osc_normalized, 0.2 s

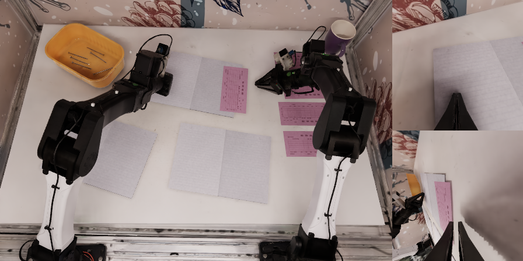R 521 -252 24, 22 73 -64, -11 -64 -76, 7. L 553 63 18, 66 -28 -69, -39 -92 0, 0. Camera -1 -3 854, 39 -4 -92, -2 -100 3

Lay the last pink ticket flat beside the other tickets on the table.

[-0.005, 0.020, -0.028, -0.002, 0.007, 0.001, 0.84, 0.004, 0.005, 0.000, 0.000, 0.000, 0.000, 1.00]
